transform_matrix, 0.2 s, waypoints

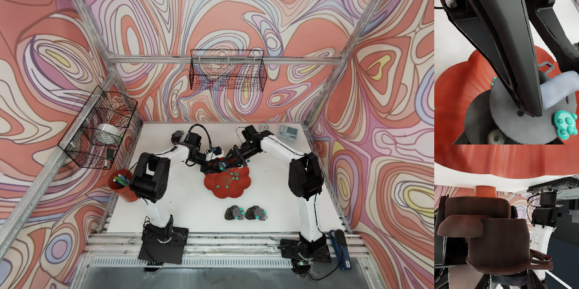R 304 63 169, -42 83 -37, -88 -47 -4, 30. L 320 95 113, 3 -83 -55, -99 -8 7, 56. Camera -143 55 895, 61 7 -79, 10 -99 0
right matrix: 0.204 -0.884 -0.421 0.304 -0.315 -0.466 0.827 0.063 -0.927 -0.036 -0.373 0.169; gripper: 0.030
left matrix: 0.108 -0.994 0.028 0.320 -0.549 -0.083 -0.832 0.095 0.829 0.074 -0.554 0.113; gripper: 0.056

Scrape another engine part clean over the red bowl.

right matrix: 0.201 -0.866 -0.457 0.283 -0.353 -0.499 0.791 0.079 -0.914 0.002 -0.406 0.166; gripper: 0.000
left matrix: 0.094 -0.995 0.025 0.320 -0.515 -0.070 -0.854 0.090 0.852 0.068 -0.520 0.118; gripper: 0.017
